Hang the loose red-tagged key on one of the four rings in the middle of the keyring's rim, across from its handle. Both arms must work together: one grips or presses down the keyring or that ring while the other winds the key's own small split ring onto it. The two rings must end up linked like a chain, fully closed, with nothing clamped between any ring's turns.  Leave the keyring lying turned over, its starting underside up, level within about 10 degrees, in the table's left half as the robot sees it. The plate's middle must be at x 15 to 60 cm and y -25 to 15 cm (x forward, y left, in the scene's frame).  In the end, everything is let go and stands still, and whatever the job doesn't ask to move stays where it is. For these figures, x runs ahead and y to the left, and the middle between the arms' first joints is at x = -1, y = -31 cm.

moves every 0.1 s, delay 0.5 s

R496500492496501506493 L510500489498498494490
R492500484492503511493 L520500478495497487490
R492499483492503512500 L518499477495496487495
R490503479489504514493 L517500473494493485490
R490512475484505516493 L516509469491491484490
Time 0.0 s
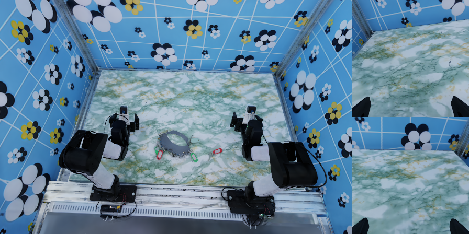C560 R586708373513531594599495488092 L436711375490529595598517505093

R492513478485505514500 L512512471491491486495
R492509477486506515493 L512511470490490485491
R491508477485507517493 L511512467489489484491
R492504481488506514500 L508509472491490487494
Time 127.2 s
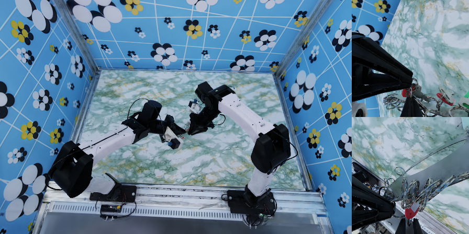C560 R516692335452584473584553516014 L510687341588547509462580454001

R495494510505501503500 L495516492488496503500
R496494509504501503500 L497510495484492500500
R497493509503501502500 L499504498481488497500
R497493509503501502500 L500500500479486495500
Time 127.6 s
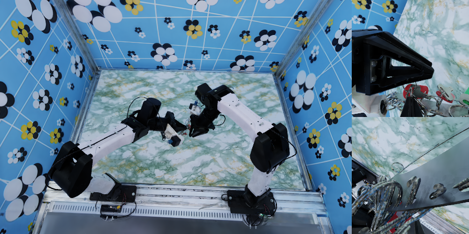C560 R516692335453584471584552515011 L511686342588546510463581455001

R497494509 L501497502479484494500
R498497508 L502494503479484493500
R498498508 L502492504480483493500
R499500508 L502492504480483493500
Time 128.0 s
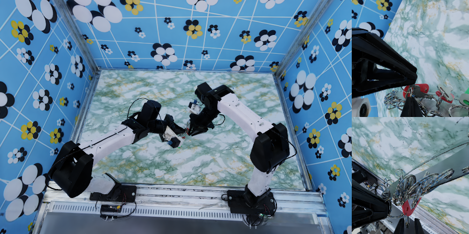C560 R515691336452584474583553517011 L509691339587549507464572440001

R500500506 L502491504480483493500
R501500505 L503492504480483492500
R502499505 L503491504481483492500
R502499505 L502492504481483492500
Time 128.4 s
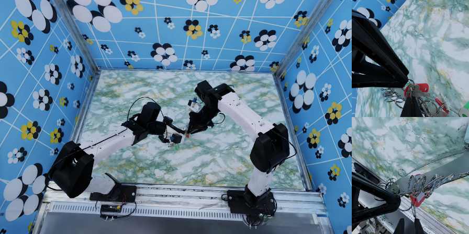C560 R514690338451584476582554518011 L509692339587549509476557422001

R503500505 L502490505481483492500
R503500505 L503490506481483492500
R502500505 L503490506481483492500
R502500505 L503490506481483492500
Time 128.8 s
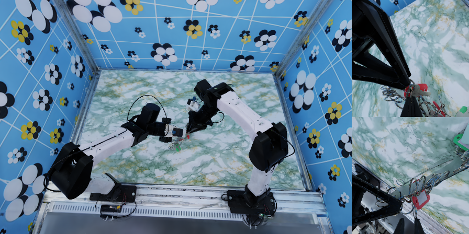C560 R514690339450584476582554519011 L509692339587548511489542410001

R502500505 L502490506482483492500
R502500504 L502490506482482492500
R502500504 L502490505488487493500
R502501503 L502490505494491495500
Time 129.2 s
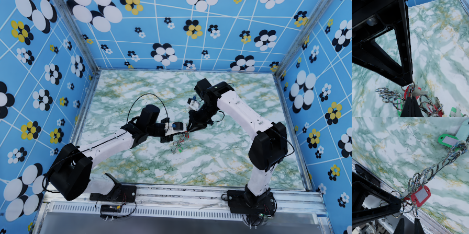C560 R514690340450584476582554518011 L509692339587548514504521402001

R502501503 L502490506499494496500
R501501502 L502490505502496496500
L502490505503497497500
L502490505504497497500
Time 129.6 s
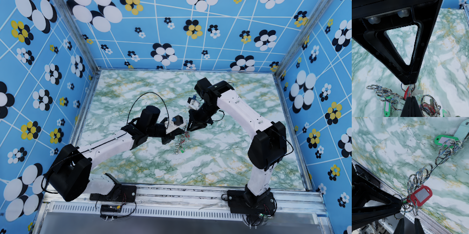C560 R514689340450584476582554518011 L509692339586548517520500402001

L503490504504498497500
L502493503503499498500
L501496502
hold
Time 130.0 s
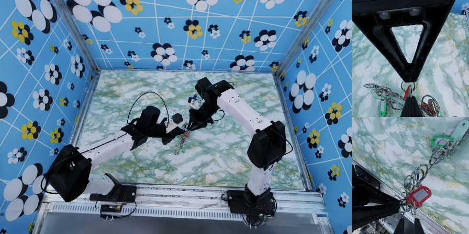C560 R515690341451584476582554518011 L509692340586548518523497403001

hold
hold
hold
hold
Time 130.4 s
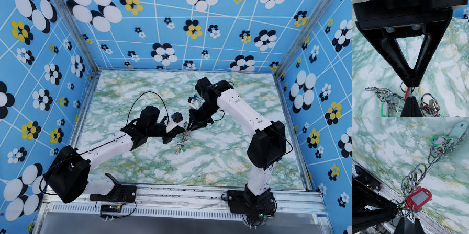C560 R515690341451584476582554518011 L509690341587545521524499403001

R500500501501502503500
R500500502501505507500
R500501502502508510500
R500498501503510513500
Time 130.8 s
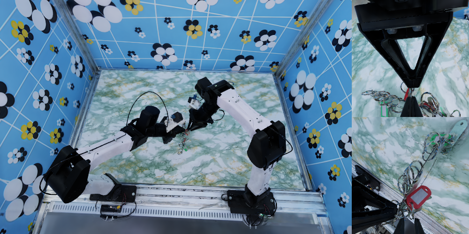C560 R514690341451584476582554518011 L509690341587545521524499403001

R497493503506511514500
R496493504506511515500
R495494506506512515500
R494494507506512515500
R494493507505509512500
R495493506504505508500
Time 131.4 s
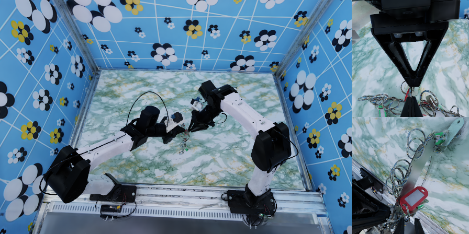C560 R516692340442579480579560511011 L509690341587545521524499403001

R495492506503503506500
R497493503503502504500
R498494502502502504500
R499494501502501503500
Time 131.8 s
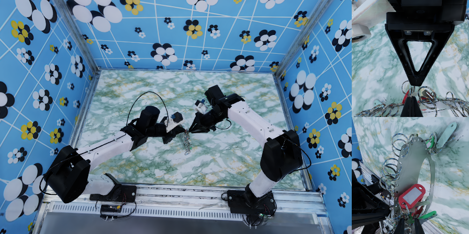C560 R516693340433573488573568505011 L509690341587545521524499403001

R499494500502501503500
R499494500
R500497500
hold
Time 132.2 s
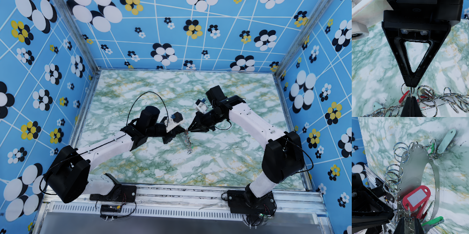C560 R515692342431571491571570505011 L509690341587545521524499403001

hold
hold
hold
R501502500497499506500
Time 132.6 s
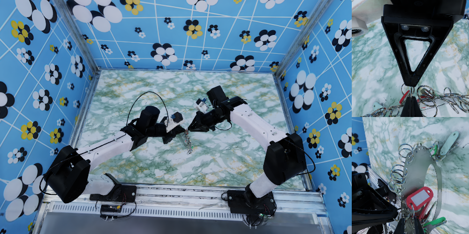C560 R515691342429570493569572506011 L509690341587545521524499403001

R502503501495499513500
R502503501493498519500
R500502501494497522500
R496499501495495524500
R495500502495495525500
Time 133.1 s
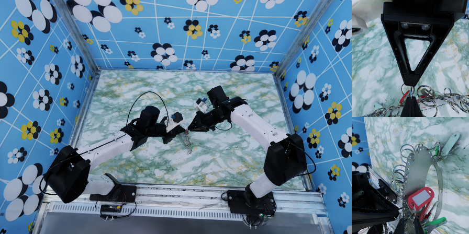C560 R515691342428569492569573505011 L509690341587545521524499403001

R493501501496495518500
R492501500498496512500
R491499499500496507500
R492502498500497504500
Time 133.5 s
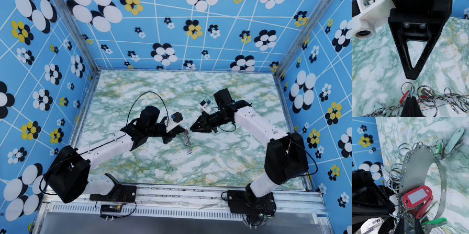C560 R517692342416554489554584499011 L509690341587545521524499403001

R494505498
R495506498
R496506498
R496506497
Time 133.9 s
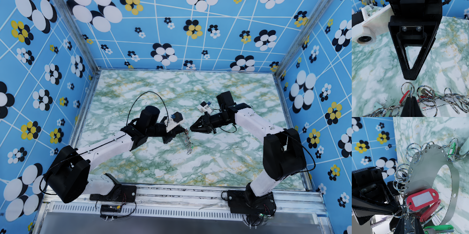C560 R516691343410541487541591498011 L509690341587545521524499403001

R496506497
R496506497497499500500
R496506497
R497504497
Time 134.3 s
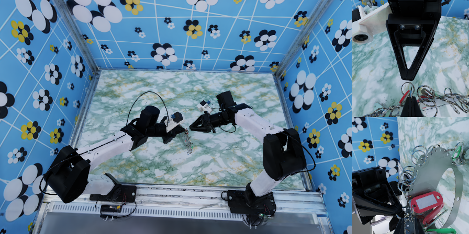C560 R516691343409540487540592500011 L509690341587545521524499403001

R499502499
hold
hold
hold
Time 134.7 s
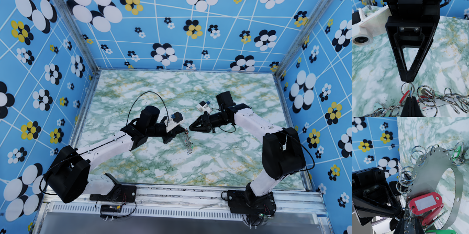C560 R515692343409539486540592498011 L509690341587545521524499403001

hold
R500500499
R499500499
R499500499500500500495
R499499499501500500495
R499499499501500500495
R499499499501500500495
hold
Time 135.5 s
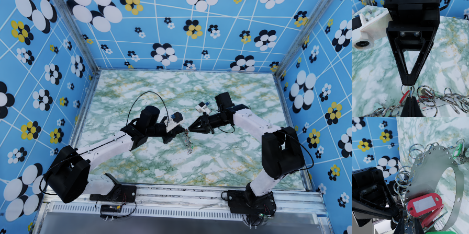C560 R515693343409539485540592497011 L509690341587545521524499403001

R499499499501499500506
hold
hold
hold
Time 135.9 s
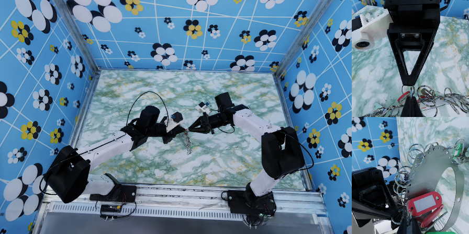C560 R515693343409539485539592497005 L509690341587545521524499403001

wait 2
R500498499504503494500
R501497499507507489500
R502496499510510484500
R503495499512512483500
R503495501512513483500 L499500503
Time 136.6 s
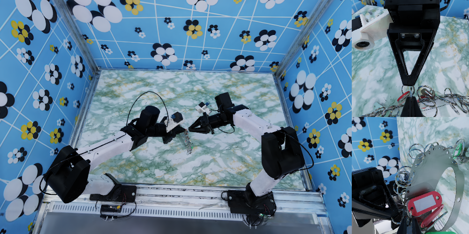C560 R515693343409539485540592498006 L509690341587545521524499403001

R503496502512513483500 L499500503
R503496502513513484500 L499500503
R503496502513513484500 L499501503
R503496502514512484500 L499500503
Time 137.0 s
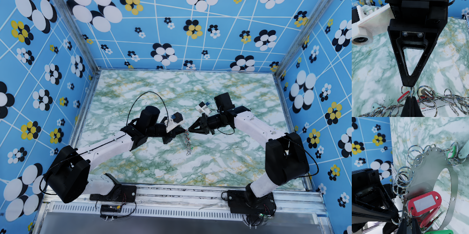C560 R515692341416554496554584504005 L509690340587545519522498403001

R503496502514512485500 L499500503
R503496502514511485500 L499500503
R503495501515511485500
R504495502514510489500
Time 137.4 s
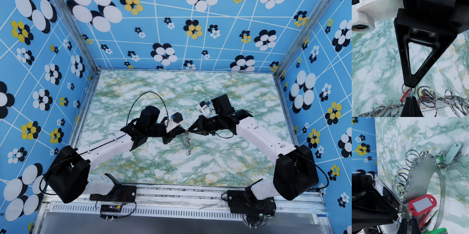C560 R514691341426566511567574509005 L509690340587545519523498403001

R505495502514510492500
R505496502512510499500
R505496503513510503500
R503496505512510506500
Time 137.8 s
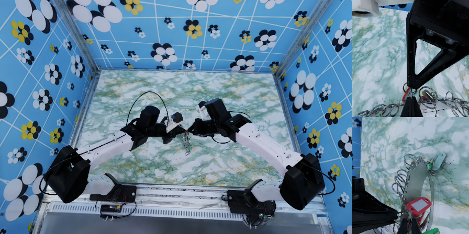C560 R514691340440575527580559514005 L509690340587545520523499403001

R503496505512509507500 L498499502
R503496506508508506500 L498499502
R502495507505507505500 L498500502
R502495507503506503500 L498500502
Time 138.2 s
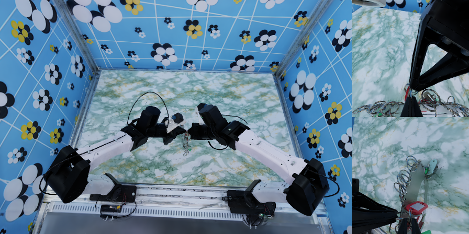C560 R514691339447574541584551518005 L510690339587545519522499402001

R502496506502505503500 L499500501
R502496506502505503500
R502496505501504503500
R503496505501504502500
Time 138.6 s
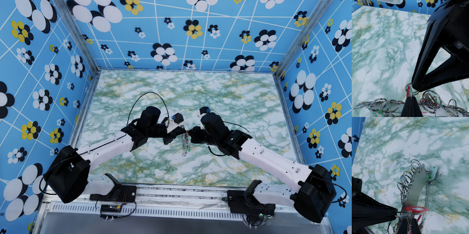C560 R515691338446569548583552519005 L510690339587545520522499403001

R502496504501503502500
R502497503
R502498503 L499502499
R502498503 L499503499
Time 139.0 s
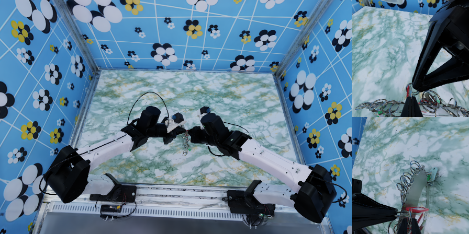C560 R514691339446568549583553518005 L510690340587545520523500403001

R501499503 L499503499
R501499502 L499503498
R501499502 L499503498
R501499502 L499503498
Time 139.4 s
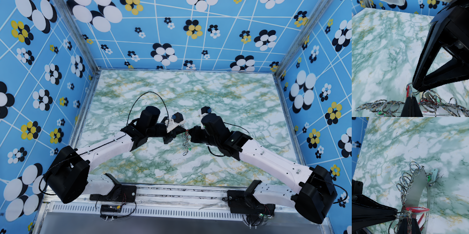C560 R515690339446567550582554517005 L510689340587544521523500403001

L499503498
L499503498
L499503499
L499503499
L499503499
L499503499
L499503499
L499503499
L499503499
L499503499
R501500500496497498500 L500503499501501501500
R501500499492494497500 L500503499503503502500
R502500499488492497500 L500502499505504502500
R502502498486490496500 L500503498507505503500
R502504495485489495500 L500505497508506504500
R502506492484488495500 L500505496508507504500
R502506491482487494500 L501504496511509504500
R502506490480486494500 L501504496515512505500
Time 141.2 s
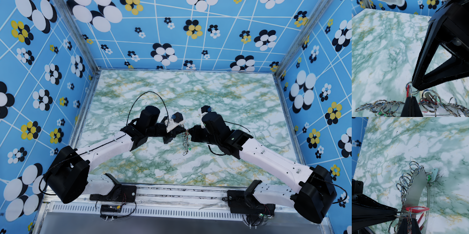C560 R515689340445569546582554517005 L510689341588544521522502403001

R502507489478486494500 L502504496517514505500
R503508487477485494500 L502504494518515506500
R504509485476485494500 L503505493518516506500
R505510483476485494500 L504505492519517506500
